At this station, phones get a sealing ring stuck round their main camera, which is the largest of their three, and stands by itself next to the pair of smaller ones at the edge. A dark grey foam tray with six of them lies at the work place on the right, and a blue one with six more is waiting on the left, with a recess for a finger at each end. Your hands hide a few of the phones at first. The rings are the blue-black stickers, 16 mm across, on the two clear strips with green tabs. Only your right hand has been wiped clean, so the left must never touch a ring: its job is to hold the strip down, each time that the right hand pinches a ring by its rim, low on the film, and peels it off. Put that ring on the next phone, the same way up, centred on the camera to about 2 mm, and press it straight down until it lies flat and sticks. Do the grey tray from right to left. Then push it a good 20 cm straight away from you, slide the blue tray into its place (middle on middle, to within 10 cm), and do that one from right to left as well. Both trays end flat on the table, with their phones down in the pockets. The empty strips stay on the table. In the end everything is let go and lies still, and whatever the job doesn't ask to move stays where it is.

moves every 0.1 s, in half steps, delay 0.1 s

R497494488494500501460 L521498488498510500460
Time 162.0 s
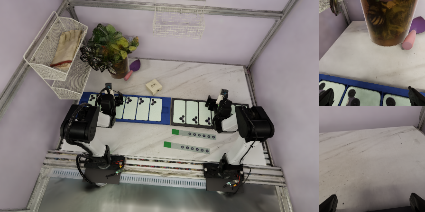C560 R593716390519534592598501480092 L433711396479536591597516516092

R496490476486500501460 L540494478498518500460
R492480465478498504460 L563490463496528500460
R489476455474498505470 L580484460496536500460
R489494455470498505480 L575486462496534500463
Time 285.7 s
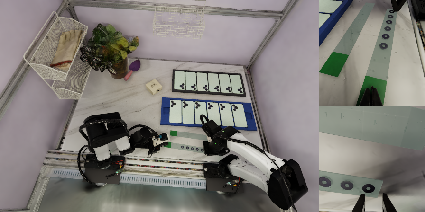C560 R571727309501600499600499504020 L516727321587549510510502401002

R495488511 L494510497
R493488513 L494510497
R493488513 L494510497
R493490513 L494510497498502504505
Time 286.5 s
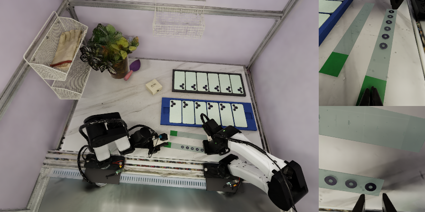C560 R570725310500600501600500504020 L516727321587549510510502401002

L492512497497500506500
L494512497
R498504504 L494510499
R497506506 L494510499
R495510511 L494510499
R495512513 L494510499
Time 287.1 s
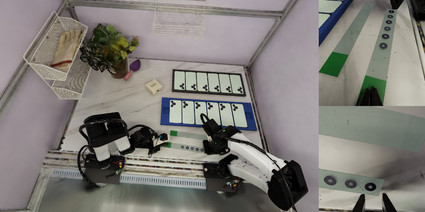C560 R571725310501600499600499504020 L516727321587549510510502401002

R495514513 L494510499
R495518511 L494510499
R497518506 L494510499
R500520502 L494510499
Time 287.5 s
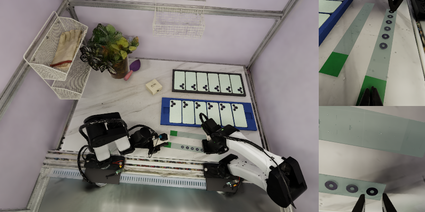C560 R570726312500600500600500504020 L516727321587549510510502401002

R502522498 L494510499
R504520496 L494510499
R503518494 L494510499
R503514494 L494510499
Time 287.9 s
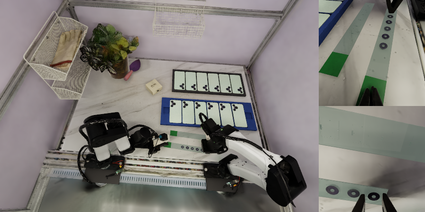C560 R569727312500600501600500504020 L516727321587549510510502401002

R505514493 L494510499
R505514493 L494510499
R505514491 L494510499
R505512493 L494510499
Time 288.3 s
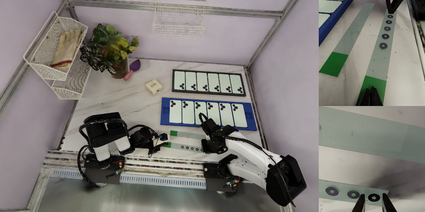C560 R569728312500600501600500504020 L516727321587549510510502401002

R504508498 L494510499
R502506498 L494510499
R502506496498500498488 L494510499
R502506496498500498488 L494510499
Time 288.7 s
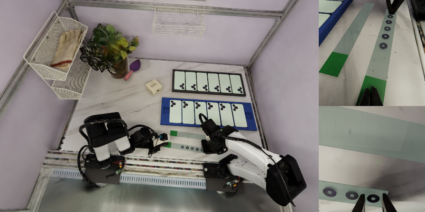C560 R570728312501600501600499504014 L516727321587549510510502401002

R502506498498500500495 L494510499
R502506498498500500495 L494510499
R502506496498500500495 L494510499
R500502498 L494510499
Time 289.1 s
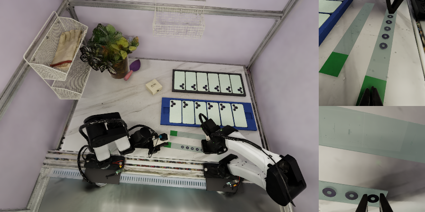C560 R570728312501600501600499504014 L516727321587549510510502401002

R498496500 L494510499
R498484500 L494510499
R498470500 L494510499
R503430510 L494510499
R510394517 L494510499
R530402537 L494510499
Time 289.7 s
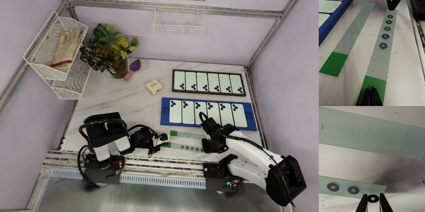C560 R569721314500600502600500503014 L516727321587549510510502401002

R548434541 L494510499
R558466534489494495490 L494510499
R555480543492488497490 L494510499
R552482557498486500504 L494510499
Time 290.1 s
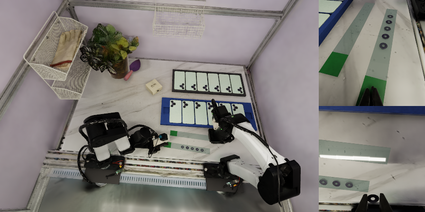C560 R578714322501600500600499498014 L516727321587549510510502401002

R551486565502486502500 L494510499
R552488573504486502490 L494510499
R550486579506486501490 L494510499
R553486581508488501504 L494510499
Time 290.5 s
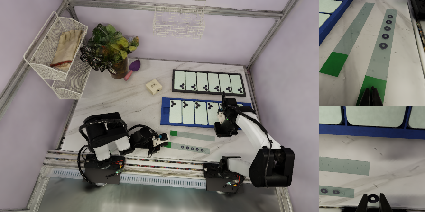C560 R587714331501600496600499499014 L516727321587549510510502401002

R553486581508488499500 L494510499
R557488581508490499490 L494510499
R554488579506492499490 L494510499
R559490580506492499504 L494510499
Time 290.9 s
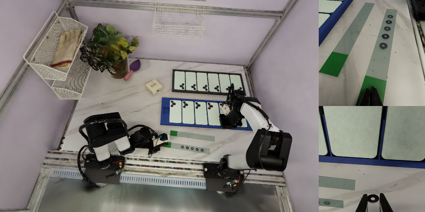C560 R595713342500600498600500501014 L516727321587549510510502401002

R559488580506492499500 L494510499
R558490576504494500500 L494510499
R558490574504494500490 L494510499
R558490574504494500490 L494510499
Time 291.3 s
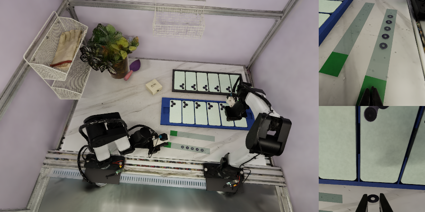C560 R605713354500600499600500502014 L516727321587549510510502401002

R557490571502496500504 L494510499
R557492571 L494510499
R555492563500496500490 L494510499
R550494553 L494510499
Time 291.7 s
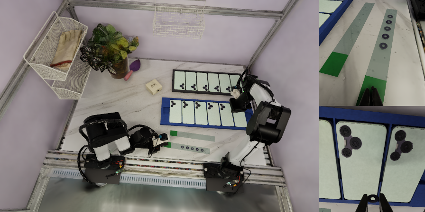C560 R614713367501600502600499502014 L516727321587549510510502401002

R536494535496496502504 L494510499
R529500525 L494510499
R522506518496498502490 L494510499
R520510518 L494510499
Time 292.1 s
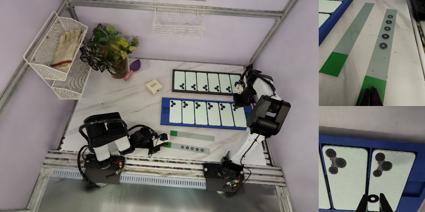C560 R619714373501600501600498503014 L516727321587549510510502401002

R518510516496498502504 L494510499
R518506518 L494510499
R516504514498498500490 L494510499
R515504511 L494510499
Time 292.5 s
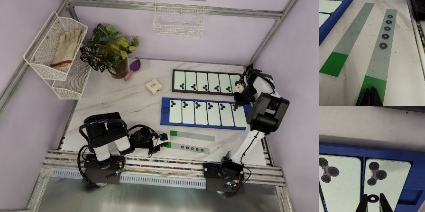C560 R622716376501600501600499504014 L516727321587549510510502401002

R513504511498500502504 L494510499
R516504514 L494510499
R513502511 L494510499
R509500505498498502490 L494510499
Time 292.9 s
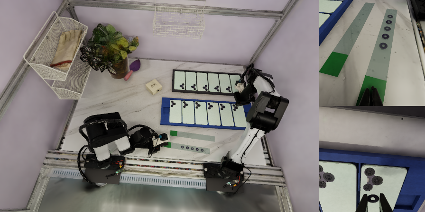C560 R623717377501600501600499504014 L516727321587549510510502401002

R504496502 L494510499
R504496502498498502504 L494510499
R504496502 L494510499
R504496500498500502490 L494510499
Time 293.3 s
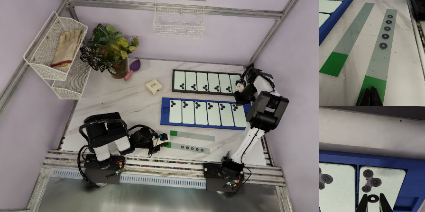C560 R624717378501600501600499504014 L516727321587549510510502401002

L494510499
R500500498500500502504 L494510499
L494510499
L494510499
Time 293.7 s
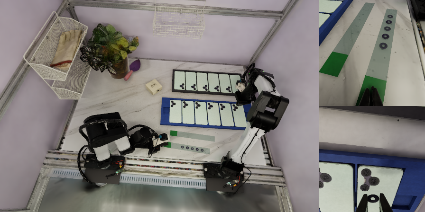C560 R624717377501600500600499504014 L516727321587549510510502401002

R498500500500500500490 L494510499
R500508500 L494510499
R504514500500500500504 L494510499
R504522500 L494510499
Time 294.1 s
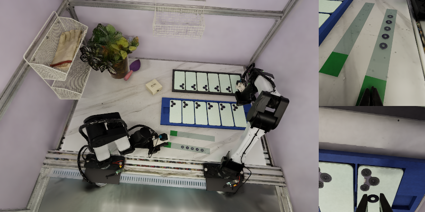C560 R624717377501600500600499504014 L516727321587549510510502401002

R504528500500500500490 L494510499
R502532498 L494510499
R500534498500500500504 L494510499
R500530498 L494510499
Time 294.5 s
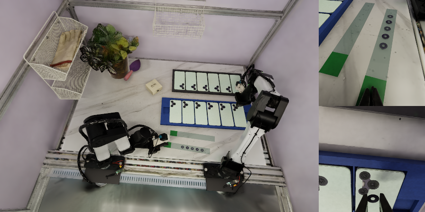C560 R624720377501600499600500504014 L516727321587549510510502401002

R500528500502500500490 L494510499
R500526500 L494510499
R500524500500500500504 L494510499
R500524498 L494510499
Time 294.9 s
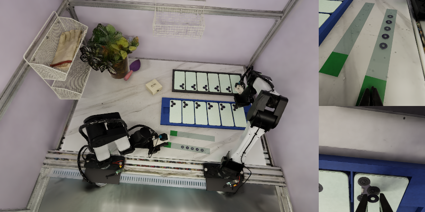C560 R625723377501600499600499505014 L516727321587549510510502401002

R500524498500500500490 L494510499
R498520498 L494510499
R498516498500500500504 L494510499
R498512498 L494510499
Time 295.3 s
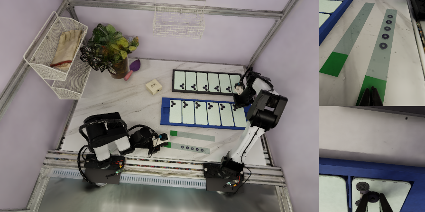C560 R625724377501600499600499504014 L516727321587549510510502401002

R498512498500500500490 L494510499
R498510498 L494510499
R498510498500500500504 L494510499
R498508498 L494510499
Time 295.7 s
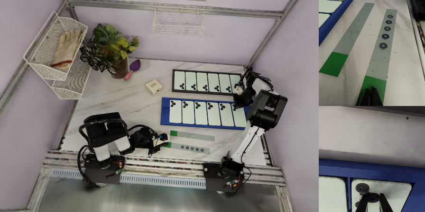C560 R625725377501600499600499504014 L516727321587549510510502401002

R498508498500500500490 L494510499
R498510498 L494510499
R498512498500500500504 L494510499
R498512498 L494510499
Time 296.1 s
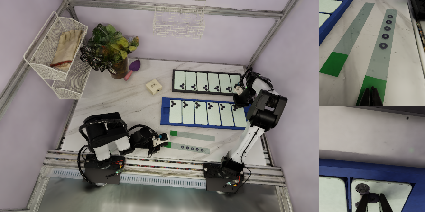C560 R625725377501600499600499504014 L516727321587549510510502401003

R498512498500500500490 L494510499
R498512498 L494510499
R498512498500500500504 L494510499
R498512498 L494510499
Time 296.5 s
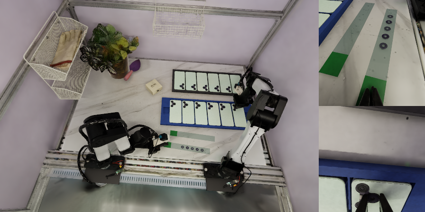C560 R625725377501600500600499504014 L516727321587549510510502401003

R498512498500500500490 L494510499
R498512498 L494510499
R498512498500500500504 L494510499
R498512498500500500526 L494510499
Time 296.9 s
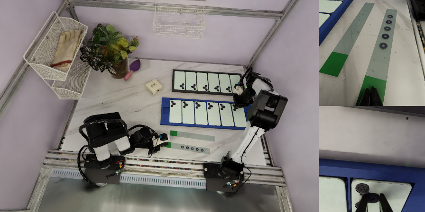C560 R625725377501600500600499504014 L516727321587549510510502401003

R498512498498500500526 L494510499
R502512498498500498517 L494510499
R514514499 L494510499
R514514499 L494510499
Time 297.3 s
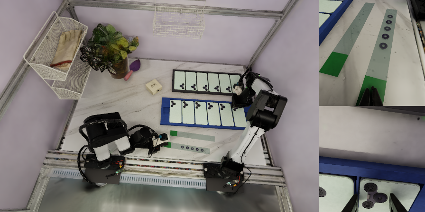C560 R622725377498600500600502505039 L516727321587549510510502401003

R514514499499502494500 L494510499
R514504501499502494500 L494510499
R516494502499502494500 L494510499
R516478502499502494500 L494510499
R516462502499502494500 L494510499
R496450484499504494500 L494510499
R474442462500506496500 L494510499
R463442452500506496500 L494510499
R452442443501508494500 L494510499
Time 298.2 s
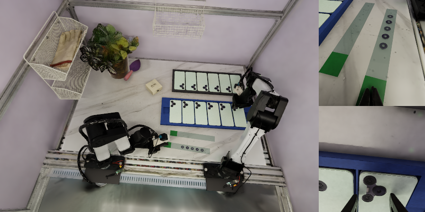C560 R621722373498600499600502503039 L516727321587549510510502401003

R444452445503508494500 L494510499
R440468440501508494500 L494510499
R442474442503508494481 L494510499
R444476447505510493481 L494510499
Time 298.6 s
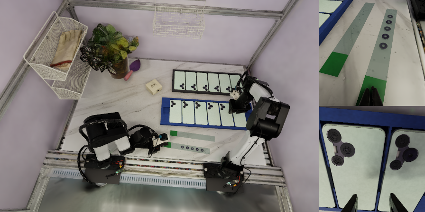C560 R611719362498600497600502501030 L516727321587549510510502401003

R447474449507510493490 L494510499
R447474451509510493500 L494510499
R447476449507510493500 L494510499
R447478449507512493500 L494510499
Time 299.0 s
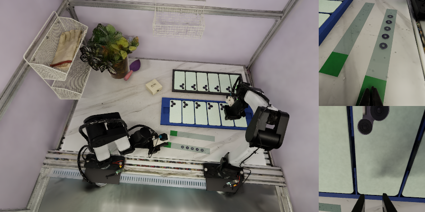C560 R601718352498600497600502499021 L516727321587549510510502401003

R444480447507512493500 L494510499
R444482445505512493500 L494510499
R446482445506512495500 L494510499
R446484445506514495500 L494510499
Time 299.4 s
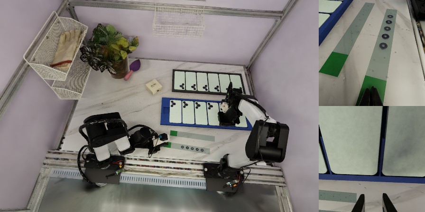C560 R590717342499600498600501497021 L516727321587549510510502401003

R446486439504514496500 L494510499
R445486437504514496500 L494510499
R445486435502516496500 L494510499
R445486433502516496500 L494510499
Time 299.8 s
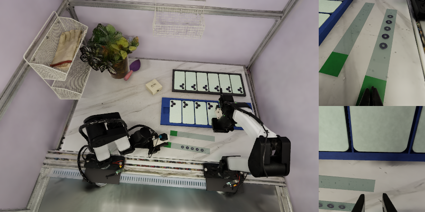C560 R580717333499600500600501495021 L516727321587549510510502401003

R447488433500516496500 L494510499
R449492431500518496500 L494510499
R451496433500520496500 L494510499
R455498436500520496500 L494510499
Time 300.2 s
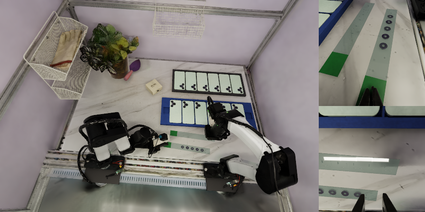C560 R570717323499600500600501494021 L516727321587549510510502401003

R471496455502520496500 L494510499
R485508469502520496500 L494510499
R494516481502518498500 L494510499
R495522486504514498500 L494510499
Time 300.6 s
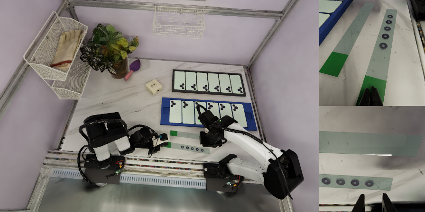C560 R565719315500600497599499488021 L516727321587549510510502401003

R492518497506510499500 L494510499
R490514501508508501500 L494510499
R490512505508506499500 L494510499
R492510503506506499500 L494510499
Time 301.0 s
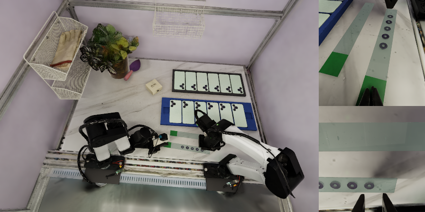C560 R564723314500600498599499485021 L516727321587549510510502401003

R492510503506506499500 L494510499
R494510503506506499500 L494510499
R494508503506504499500 L494510499
R496502504506502499500 L494510499
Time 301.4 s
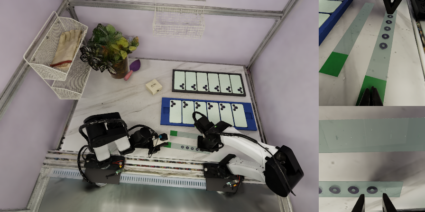C560 R563725313500600498599499484021 L516727321587549510510502401003

R499496506506502499500 L494510499
R501494506506502499500 L494510499
R500494504 L494510499
R500494504 L494510499
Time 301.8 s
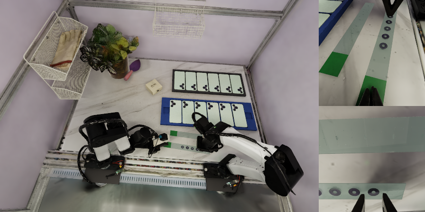C560 R563726313500600498599500483021 L516727321587549510510502401003

R500494504 L494510499
R503494506 L494510499
R504496504 L494510499
R504498504 L494510499
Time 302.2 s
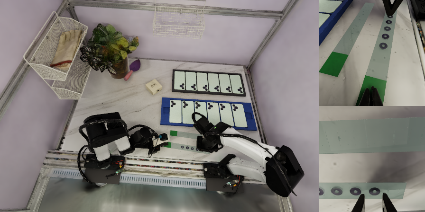C560 R563725313500600500599500483021 L516727321587549510510502401003

R502498502 L494510499
L494510499
L494510499
L494510499
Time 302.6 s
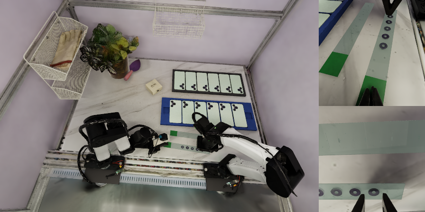C560 R563725313501600500598499483021 L516727321587549510510502401003

R500506498 L494510499
R500510498 L494510499
R500510498 L494510499
R500514496 L494510499
R500518498 L494510499
R500518498 L494510499
R498518500 L494510499
R498516500 L494510499
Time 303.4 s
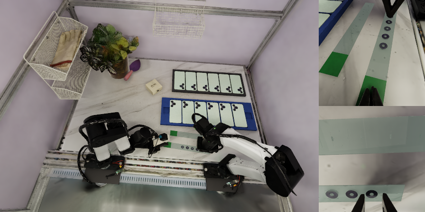C560 R563727313501600500598499483021 L516727321587549510510502401003

R498516500 L494510499
R498514500 L494510499
R498512500 L494510499
R498510500 L494510499
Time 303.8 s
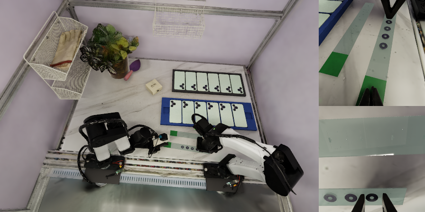C560 R563728313501600500598499483021 L516727321587549510510502401003

R498508500 L494510499
R500508498 L494510499
R500508498 L494510499
R500506498 L494510499
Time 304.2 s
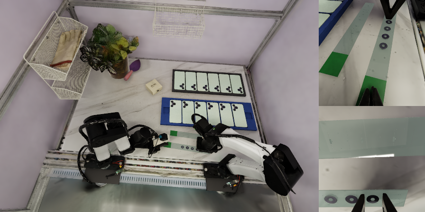C560 R563728313501600500598499483021 L516727321587549510510502401003

R500506498 L494510499
R500506498498498500488 L494510499
R500506498498498500488 L494510499
R500506498498498500494 L494510499
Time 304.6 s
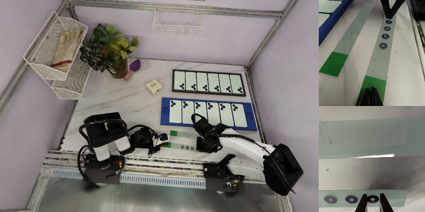C560 R563728313501600500598499483013 L516727321587549510510502401003

R500506498 L494510499
R500506498 L494510499
R500506498 L494510499
R500500498498500500504 L494510499
R500496500 L494510499
R500482500 L494510499
R500470500 L494510499
R505430512 L494510499
R510390523 L494510499
